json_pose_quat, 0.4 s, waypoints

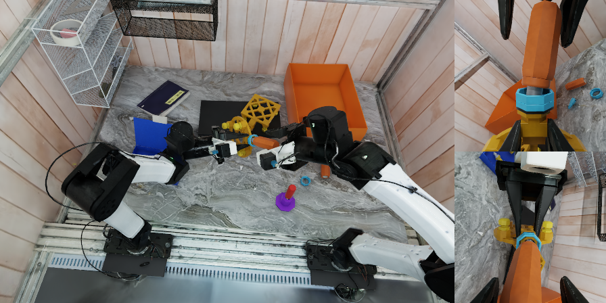R 227 -63 274, 47 67 -57, 60 22 76, 58. L 266 7 218, 25 -97 3, -72 -20 -67, 22. Camera -186 33 894, 52 3 -85, 7 -100 1
{"right": {"position": [0.227, -0.063, 0.274], "rotation": [0.056, 0.421, 0.780, 0.459], "gripper": 0.058}, "left": {"position": [0.266, 0.007, 0.218], "rotation": [0.206, 0.363, -0.596, 0.686], "gripper": 0.022}}

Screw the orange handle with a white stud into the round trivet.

{"right": {"position": [0.226, -0.062, 0.272], "rotation": [0.047, 0.423, 0.775, 0.467], "gripper": 0.037}, "left": {"position": [0.267, 0.007, 0.218], "gripper": 0.000}}
